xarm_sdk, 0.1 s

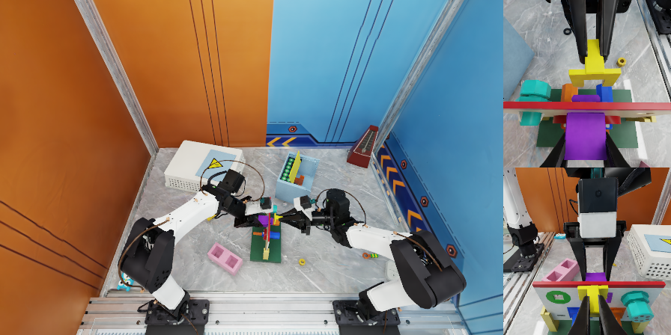R 250 -41 182, 4 99 -14, 100 -4 0, 11. L 261 37 143, -4 -70 -71, -100 7 -1, 34. Camera -127 61 900, 64 0 -77, 0 -100 0
right.set_servo_cartesian([250.0, -40.6, 182.4, 178.8, -82.2, 88.6])
right.set_gripper_position(99)
left.set_servo_cartesian([260.9, 36.6, 142.8, -179.3, -44.6, -94.4])
left.set_gripper_position(305)

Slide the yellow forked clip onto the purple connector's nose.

right.set_servo_cartesian([255.9, -31.0, 175.0, 182.5, -81.7, 83.6])
right.set_gripper_position(0)
left.set_servo_cartesian([260.9, 36.6, 142.9, -179.3, -44.6, -94.3])
left.set_gripper_position(0)
